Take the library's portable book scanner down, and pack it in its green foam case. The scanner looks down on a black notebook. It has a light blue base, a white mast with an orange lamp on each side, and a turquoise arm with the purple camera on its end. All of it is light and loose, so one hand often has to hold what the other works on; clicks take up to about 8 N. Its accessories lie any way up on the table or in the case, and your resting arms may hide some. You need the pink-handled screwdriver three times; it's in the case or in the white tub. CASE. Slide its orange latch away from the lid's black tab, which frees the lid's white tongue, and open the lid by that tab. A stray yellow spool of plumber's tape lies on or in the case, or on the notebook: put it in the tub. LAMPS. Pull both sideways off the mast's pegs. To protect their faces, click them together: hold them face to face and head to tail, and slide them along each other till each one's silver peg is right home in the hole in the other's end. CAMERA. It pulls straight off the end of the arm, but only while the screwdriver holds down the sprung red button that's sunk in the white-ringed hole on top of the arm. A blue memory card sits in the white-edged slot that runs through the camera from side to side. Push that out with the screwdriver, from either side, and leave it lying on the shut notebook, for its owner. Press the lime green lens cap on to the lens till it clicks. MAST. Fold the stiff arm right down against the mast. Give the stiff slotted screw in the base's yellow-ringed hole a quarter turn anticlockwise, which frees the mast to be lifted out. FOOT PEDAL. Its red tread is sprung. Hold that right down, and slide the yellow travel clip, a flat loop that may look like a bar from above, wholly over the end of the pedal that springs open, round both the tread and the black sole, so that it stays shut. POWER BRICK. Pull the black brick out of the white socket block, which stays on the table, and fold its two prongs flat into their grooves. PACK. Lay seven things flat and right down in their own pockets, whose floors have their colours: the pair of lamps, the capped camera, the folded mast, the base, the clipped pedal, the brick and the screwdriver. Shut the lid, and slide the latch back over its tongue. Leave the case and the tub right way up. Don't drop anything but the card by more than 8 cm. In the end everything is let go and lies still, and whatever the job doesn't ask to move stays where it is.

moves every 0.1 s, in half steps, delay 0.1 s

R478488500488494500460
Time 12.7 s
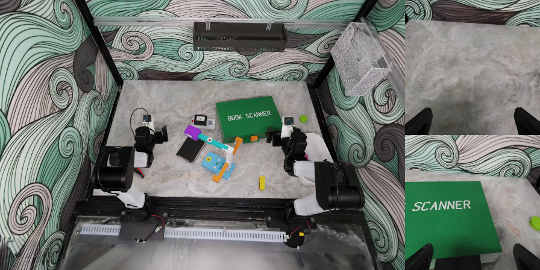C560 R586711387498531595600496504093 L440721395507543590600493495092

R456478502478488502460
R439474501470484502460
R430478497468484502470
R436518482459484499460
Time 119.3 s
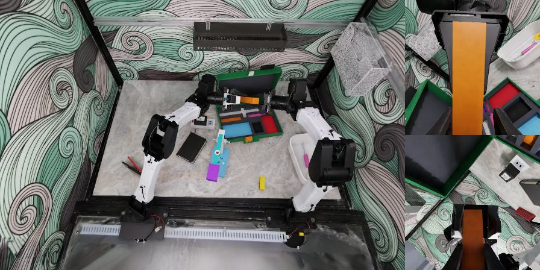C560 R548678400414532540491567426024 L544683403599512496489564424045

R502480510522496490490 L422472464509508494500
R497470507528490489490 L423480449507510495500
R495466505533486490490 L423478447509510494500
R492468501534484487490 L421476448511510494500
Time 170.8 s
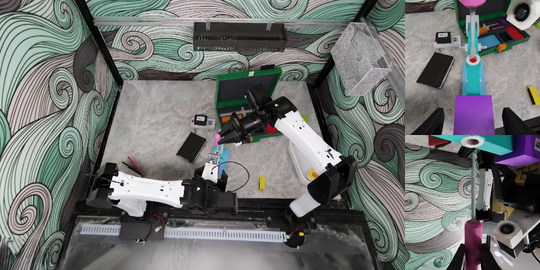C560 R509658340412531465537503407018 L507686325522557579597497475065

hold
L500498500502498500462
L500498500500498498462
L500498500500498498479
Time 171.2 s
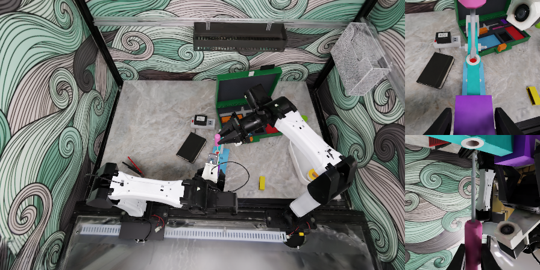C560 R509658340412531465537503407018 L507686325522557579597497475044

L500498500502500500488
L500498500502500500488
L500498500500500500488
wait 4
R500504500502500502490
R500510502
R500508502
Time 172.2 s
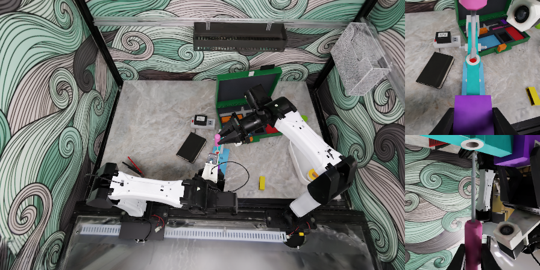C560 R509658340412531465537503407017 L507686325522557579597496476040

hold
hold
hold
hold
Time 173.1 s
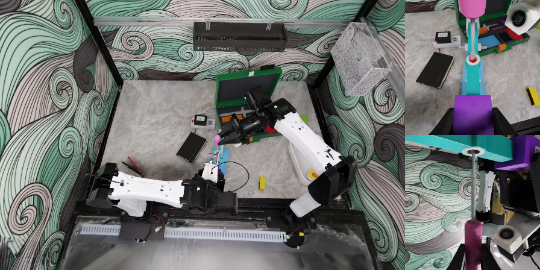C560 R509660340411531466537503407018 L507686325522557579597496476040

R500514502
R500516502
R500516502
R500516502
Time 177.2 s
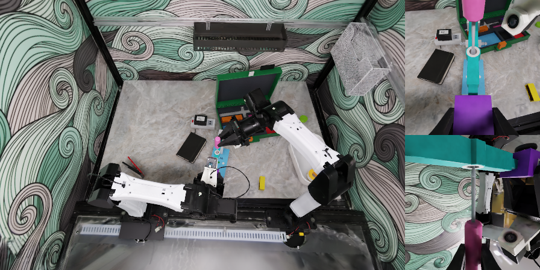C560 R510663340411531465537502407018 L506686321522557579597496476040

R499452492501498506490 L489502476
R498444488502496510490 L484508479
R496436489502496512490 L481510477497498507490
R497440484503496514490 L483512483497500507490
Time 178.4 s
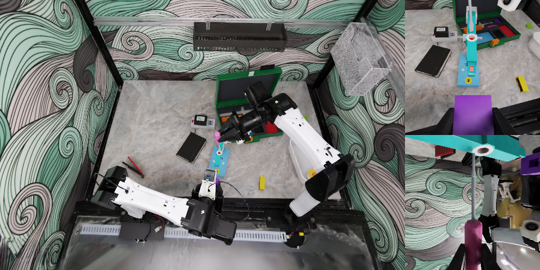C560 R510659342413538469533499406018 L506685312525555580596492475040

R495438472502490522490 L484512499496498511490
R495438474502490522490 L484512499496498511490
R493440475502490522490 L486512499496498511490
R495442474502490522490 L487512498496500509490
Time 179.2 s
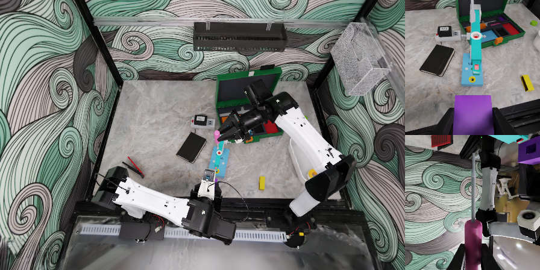C560 R509654341412533466536501407018 L504686312523556580597496476040

R500484492501498506490 L498504498
R500494498
hold
R498504502
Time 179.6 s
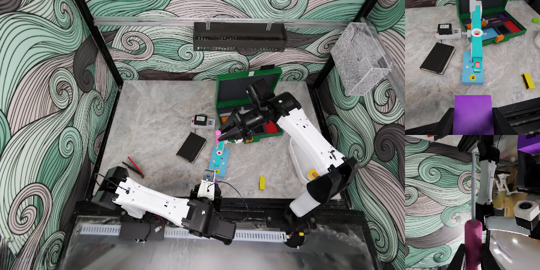C560 R509651339411530465537503407018 L504686312522557579597496476040

R498504502
R500504502
R500504502
R500504502
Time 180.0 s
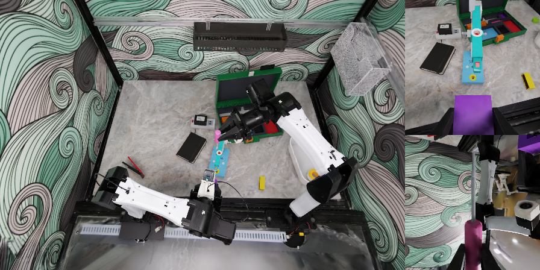C560 R509651339411529465537503407018 L504686312522557579597496476040

R500504502
R500504502
R500504502
R502506498508496500490 L494472511504506497490
R503508493518494501490 L490442520507510495490
R504508491525490501490 L487416529510516490490
R502508491522492500490 L491426526510512490490
R502510491524490500490 L496420533514516487490
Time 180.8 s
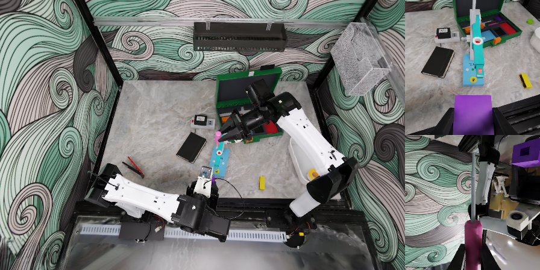C560 R509650338412530465540510409017 L501681313527556578595495470040

R502518491526490497490 L499416537518518487490
R502520489530488498490 L498404543519522484490
R501518494524492498490 L498422535518516487490
R500520492526490497490 L501428538520520486490
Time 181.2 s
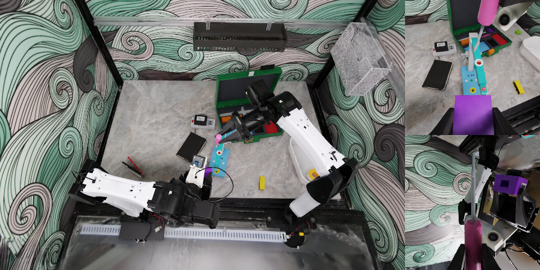C560 R509651336413534464544521413017 L498670318537552577592491462040

R500520490530490498490 L504432544522524488490
R500520488532488498490 L501426551521526484490
R499522486538486499490 L502418557522532478490
R501524484543484500490 L511420557523540473490
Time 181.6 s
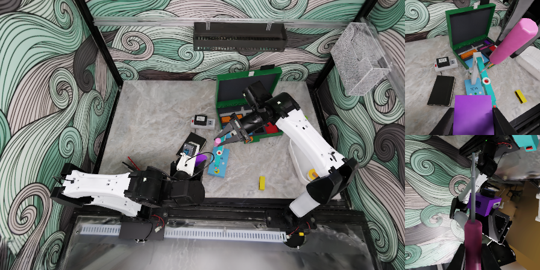C560 R509653335415538464549532419018 L493662327544544578588492454040

R501522486536488499490 L520436543520540478490
R501526484538486499490 L528440544524548475490
R497532486543486500490 L531442547529554470490
R497530493536488499490 L531452537525548473490
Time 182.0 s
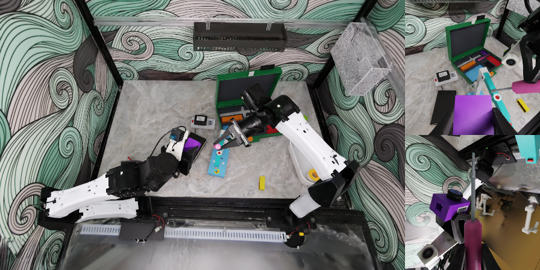C560 R508654331417543464554545429018 L487659338554536576583490446040

R497530494539488501490 L536454528531554470490
R495530495541486502490 L539452525536562465490
R495530495537488501490 L529456527534554465490
R493528495537488501490 L527460523538554466490
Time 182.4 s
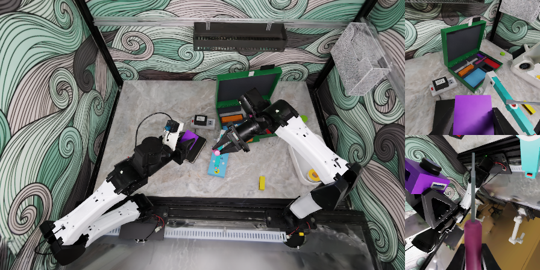C560 R507658329419548465558556441018 L484665349563531571577488437040

R492528500539488501490 L535458514544560465490
R492530500541488502490 L526472520547556467490
R492530500541486502490 L518486521547550469490
R492530500541486502490 L518484511549550470490
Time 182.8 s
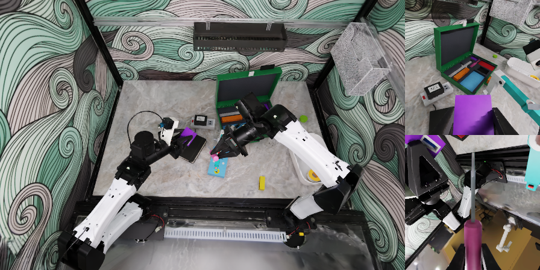C560 R506661327421552467561564454018 L483675357576522561565482426040

R490530502541486502490 L516480507554546472490
R493526505533490502490 L514454497552538476490
R491530506537490503490 L516428487551530480490
R487534505545486504490 L515408481550522485490
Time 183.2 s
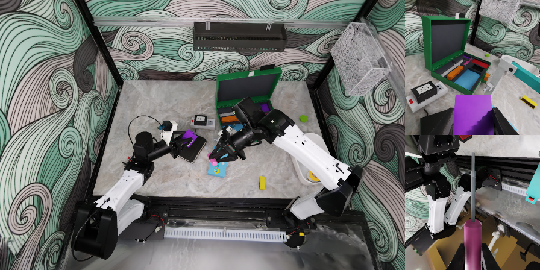C560 R504664325423556469563570467018 L484686361585514551553480418040

R484540503552482505490 L511418482541516488490
R481540506556480506490 L508438486531512490490
R483542515558480505490 L506448487527510493490
R481544518560480507490 L504450489525510493490
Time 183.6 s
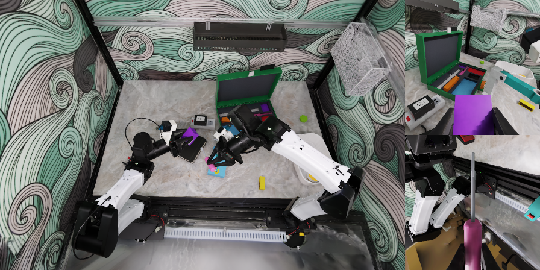C560 R502669323425560473565575487017 L485681360588506548548486414040

R482542524560480507490 L502456491521508494490
R484540525556480508490 L501464496517504495490
R487528527548484507490 L502472498513502495490
R487516531536492506490 L500478500509500496490
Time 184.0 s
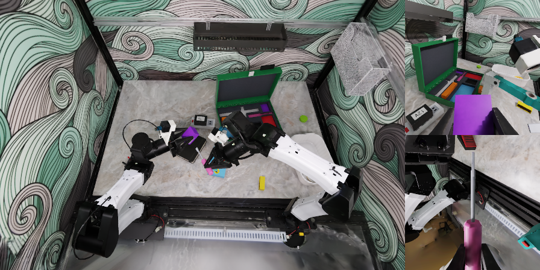C560 R500676323426564478563577511018 L485677359589501545545491411040

R487508531525496505490 L500486502
R488506533517498503490 L498494502
R488508533513500502490
R487510537510502500490
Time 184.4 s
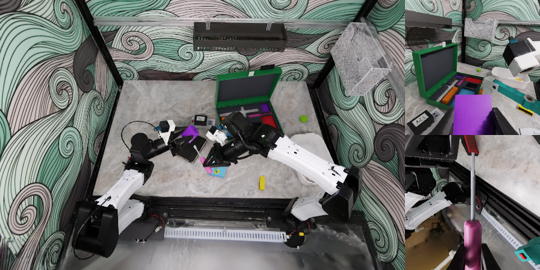C560 R499676325426564481561577520018 L485675359590498544544494411040

R487508539510502500490
R488504535511502502490
R492502532511502502490
R493504528511502502490
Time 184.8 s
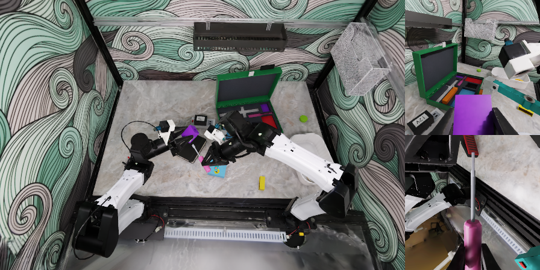C560 R498677326426565481561576520018 L485675359590498545544494411040

R493504526509502502490
R493504526508502500490
R493504526508502500490
R494504521508502500490
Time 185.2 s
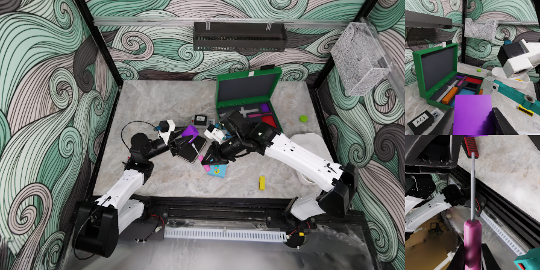C560 R498677328426564482561576521018 L485675359589498545544494411040

R496502513506502501490
R499500506
hold
hold
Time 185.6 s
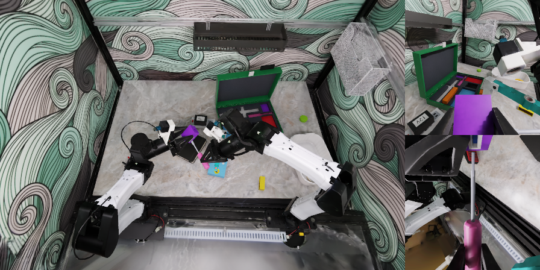C560 R497677330425565484561576523018 L485675359589498545544494411040

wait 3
R499504504
R498506509502500500490
R494508511
R494508509
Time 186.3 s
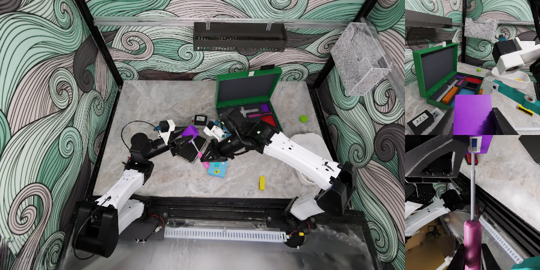C560 R497677331425565485561576523018 L485675359589498545544494411040

R495506505
R496502503
hold
hold
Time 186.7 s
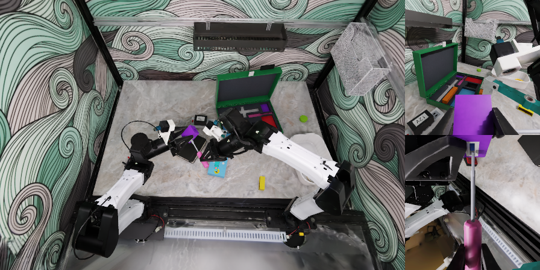C560 R497678331425565485561576524018 L485675359589498545544494411040

R497500505
R495500507
R494500509
R494498511
R492496514
R493496516
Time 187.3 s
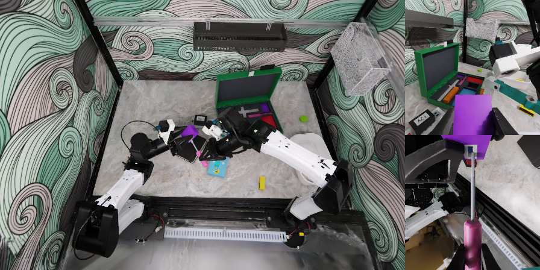C560 R496679332426565485561575524018 L485675360589498546546494411040

R494498513 L505500495
R496498509 L505498493
R497498507 L505498493
R497496507 L505498493
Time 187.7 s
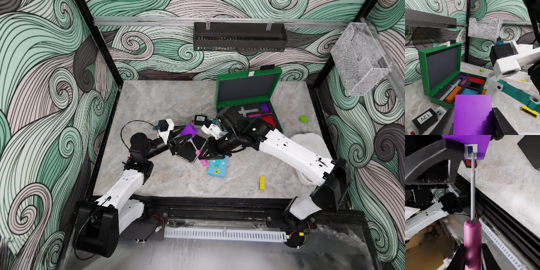C560 R495679333426565485561575524018 L484675360588498548547493412040

R497496507 L505498493
R497496507 L505498493
R497498507 L505498493
R497498507 L505500493
R497498507 L505500495
R497498507 L505498495
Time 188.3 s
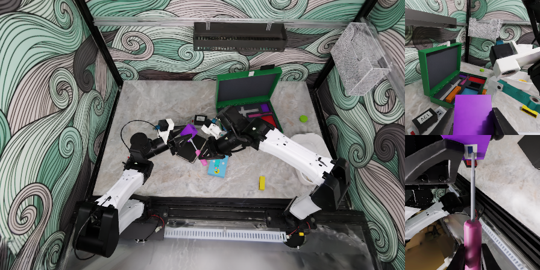C560 R495679333426565484561576523018 L484675361588498548547493412040

R497498505 L505498495
R497498507 L505498495
R497498507 L503498495
R497500505 L503498495
R497500505 L503500495
R497500505 L503500495
R497498505 L503500495
R497498505 L503500495
R499498496 L503500495
R500496490 L503498495
R503496483502498502490 L503498495
R503496483 L503498495
R506494479 L503498495
R509494474500498502490 L503498495
R511492472
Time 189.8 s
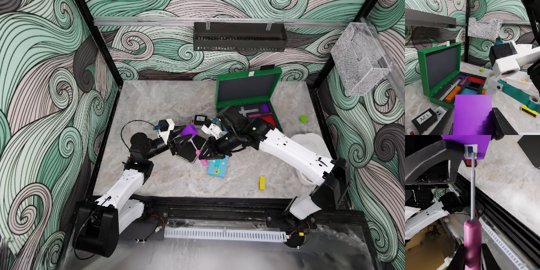C560 R496678333426565484561576523018 L485675360588499547547493412040

R510494476
R506494479 L496500503
R505494483 L495500507
R505494483 L493500507
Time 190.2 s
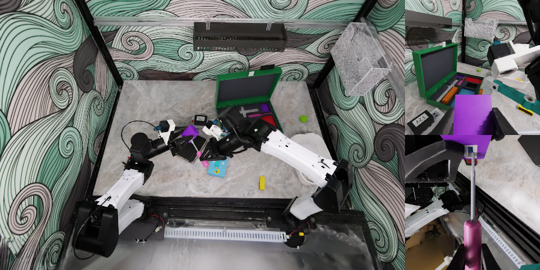C560 R496678332426565484561576523018 L485675359590498544544494411040

R505494483 L495500507
R505494483 L495500507
R505494483 L495500507
R506494487 L493502507
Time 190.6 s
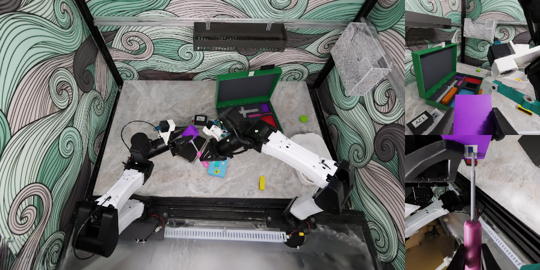C560 R496678332425565485560576525018 L486675358590498543543494410040

R508500486494498499490 L490504512498492500490
R507502484493498497490 L489504516498490500490
R505504485493498497490 L490506514498490500490
R505504485493498497490 L492506514498490500490
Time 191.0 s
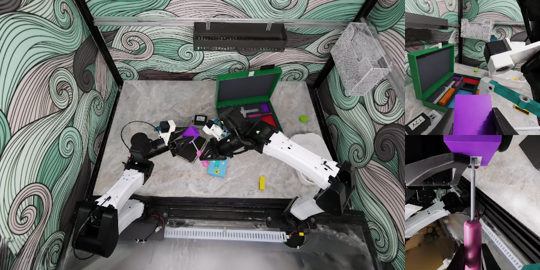C560 R496677332424564487560576525018 L486674358591498542541495409040

R506504487493498497490 L494506511498492500490
R506504489493496497490 L494506509498492500490
R504504489493498497490 L495506507498494500490
R504504491 L497506505
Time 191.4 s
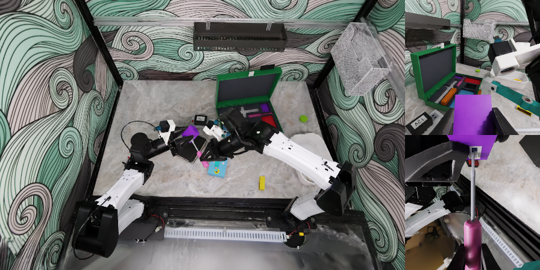C560 R497677331425564486560576524018 L486674359590498544543494410040

R501502496 L498506502
L500504500
L500504498
L500504498
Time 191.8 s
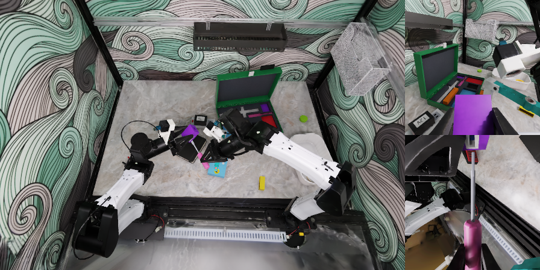C560 R497678330425565484561576523018 L485674359589498545545494411040

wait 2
R500498508502500502490
R499498514
R499498514
R498498513
R498498511
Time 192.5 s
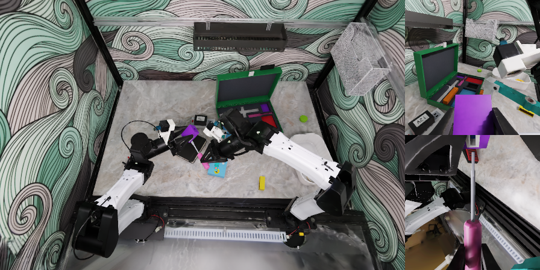C560 R497678330425564483561576523018 L485675359589498545545494411040

R498498511
R498498511
R496498511
R496500511
R498502509
R499504506
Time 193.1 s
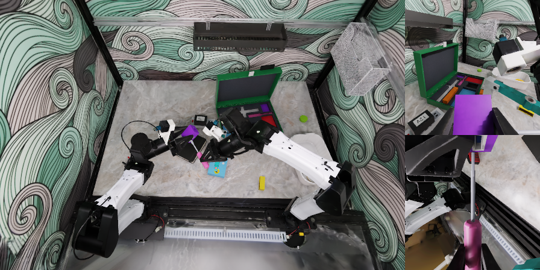C560 R497677330425564484560576524018 L485675359589498545545494411040

R501504504
hold
hold
hold
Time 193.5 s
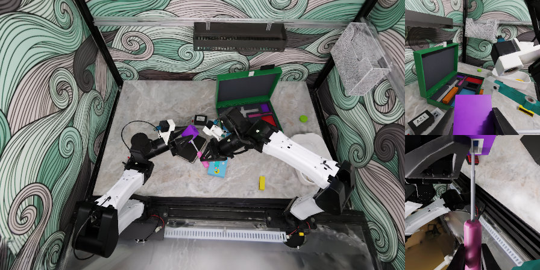C560 R497677331425564484560576524018 L485675359589498545545494411040

hold
R498502502
R497504507
R497504507
R497500505
R498496502
R498494500
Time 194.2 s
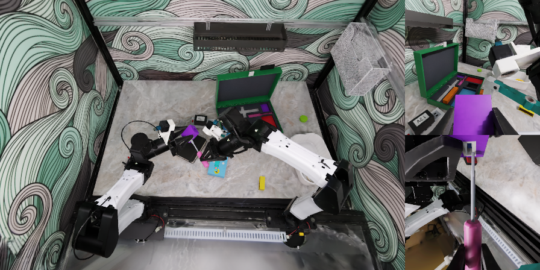C560 R497678332425565484561576524018 L485675359589498545545494411040

R498494500
R498494500
R498494500
R498494500
R498496500
R498496500
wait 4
R498500502
R497500505
R496500509
R496502511
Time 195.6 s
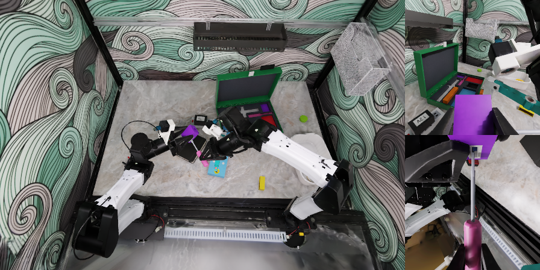C560 R496677332425564484560576524018 L485675359589498545545494411040

R495506515
R493508520
R495508517 L504500497
R497510515 L505500495
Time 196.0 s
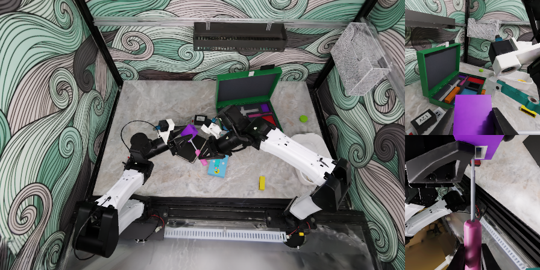C560 R495677333425563483559577524018 L484675360588498547547494412040

R500510512 L505500495
R500510512 L505500495
R500510512 L505500495
R500510512 L505500495
R500510512 L505500495
R500508512 L505500495
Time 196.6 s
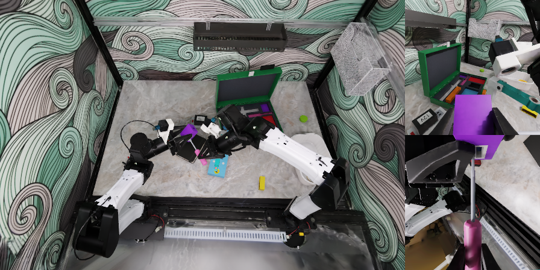C560 R495677333425563482559577524018 L484675360588498547547493412040

R500508512502506498490 L505500495
R500506510502506498490 L505498495
R500506508 L505498495
R500506508 L503498495
R500506508 L503498495
R500506508 L503498495
R500504508 L503498495
R500504508 L503498495
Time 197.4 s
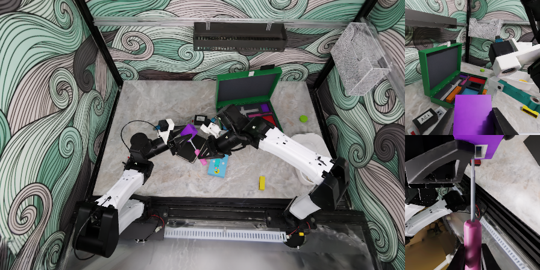C560 R495677333425563482559577524017 L484675361588498548548493412040

R500504508 L503498495
R500504508 L503498495
R500504508 L503498495
R501504508 L503496495
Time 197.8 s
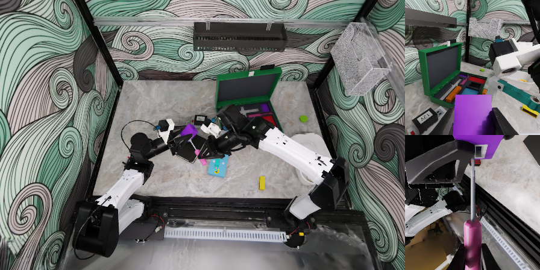C560 R495677333425563482559577523017 L484675361588499548548493412040

R501504508 L501496496
R501504506 L503496495
R501502506 L503496495
R501502508 L503494495
R501502506 L501494494
R501502506 L501494494
R501502506 L501494494
R501502506 L503494493
R501502506 L503494493
R504500499 L501494496
R505500493504500499490 L501494496
R506500487 L503494493
R508498486 L503494493
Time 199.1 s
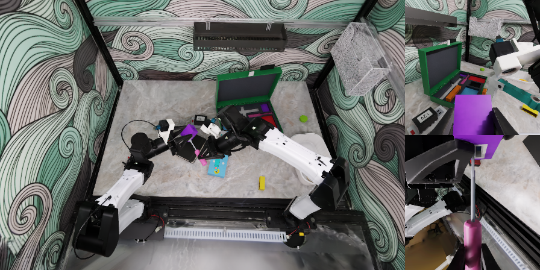C560 R495678333424563482559577524017 L484676361588499548548493412040

R511496482 L501494496
R512494477 L501494496
R514494475 L500494498
R512492477 L498494500
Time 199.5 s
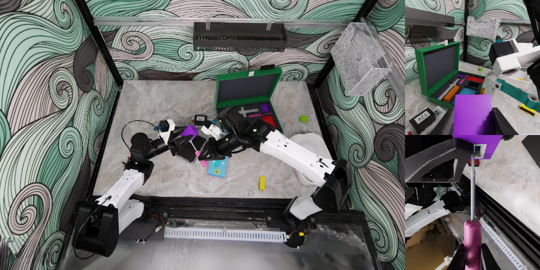C560 R495678332424563484559577525017 L485676360589499546546493411040

R511492482 L496494503
R511492484 L495496505
R511494484 L495498505
R509494484 L495498507
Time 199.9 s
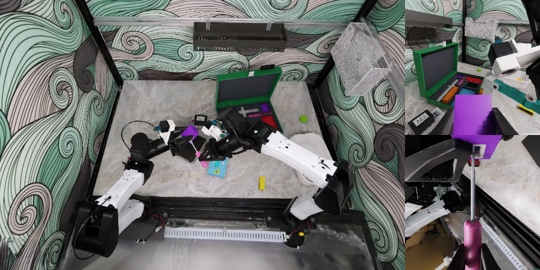C560 R495678332424563484559577525017 L485675359589498545545494411040

R509494484 L495498507
R509494484 L495500507
R509494474492492500490 L491504518498490502490
R511494472490492500490 L490506520496490503490
